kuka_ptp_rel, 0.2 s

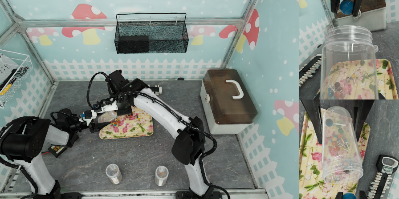R joints 46 116 119 -63 -1 -65, 345 51 224, 34 36 -87, 86 26 44, 13. L joints -6 107 33 69 66 21, 348 118 139, 32 -94 -5, -92 -30 -26, 54. Camera -123 -80 864, 63 -2 -78, -2 -100 1

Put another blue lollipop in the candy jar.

R: PTP_REL {A1 0.07, A2 0.48, A3 0.27, A4 -0.10, A5 0.04, A6 0.07}
R: GRIP(8.2)
L: GRIP(13.5)
